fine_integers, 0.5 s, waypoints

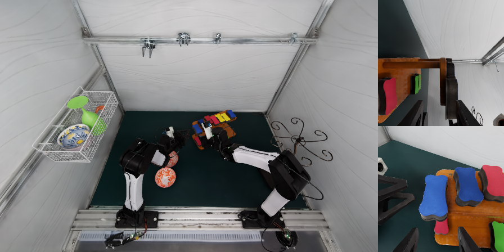R 402 -32 160, 77 44 -46, 49 -87 0, 47. L 437 63 137, 73 -68 -2, -1 -5 100, 40. Camera -150 53 875, 66 0 -75, 0 -100 0
40154,-3197,16031,-23978,-6352,-14611,4733,43722,6349,13736,15119,6210,6678,3985

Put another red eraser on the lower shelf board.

46380,-13535,17031,-23440,-5358,-16013,4828,43719,6352,13744,15116,6208,6679,3976
